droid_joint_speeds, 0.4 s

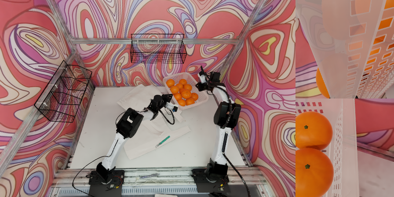R joints -10 140 125 -30 -22 -21, 636 -363 125, 72 24 -65, 32 -95 0, 19. L joints -38 141 94 42 10 95, 523 -124 124, 69 -72 -9, -1 11 -99, 16. Camera -119 65 881, 63 -1 -77, -1 -100 0

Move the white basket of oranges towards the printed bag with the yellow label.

[-0.03, -0.14, -0.29, 0.25, 0.02, 0.06, 0.93, -0.01, -0.01, -0.07, 0.09, 0.09, 0.02, 1.00]
